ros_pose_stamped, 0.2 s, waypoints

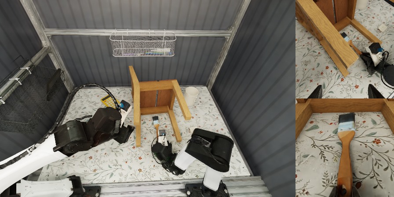R 269 -98 22, 88 10 -46, 11 -99 -1, 18. L 205 69 291, 63 -43 -64, -56 -83 0, 58. Camera -121 -5 805, 68 -3 -73, -2 -100 2
right_pose: {position: {x: 0.2691, y: -0.0978, z: 0.0220}, orientation: {x: -0.854, y: -0.043, z: -0.517, w: 0.033}}
right_gripper: {position: 0.0182}
left_pose: {position: {x: 0.2047, y: 0.0685, z: 0.2908}, orientation: {x: 0.866, y: -0.268, z: 0.404, w: 0.126}}
left_gripper: {position: 0.0579}

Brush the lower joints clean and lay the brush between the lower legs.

right_pose: {position: {x: 0.2682, y: -0.0998, z: 0.0196}, orientation: {x: -0.855, y: -0.046, z: -0.515, w: 0.028}}
right_gripper: {position: 0.0137}
left_pose: {position: {x: 0.2047, y: 0.0686, z: 0.2908}, orientation: {x: 0.866, y: -0.268, z: 0.404, w: 0.125}}
left_gripper: {position: 0.0577}
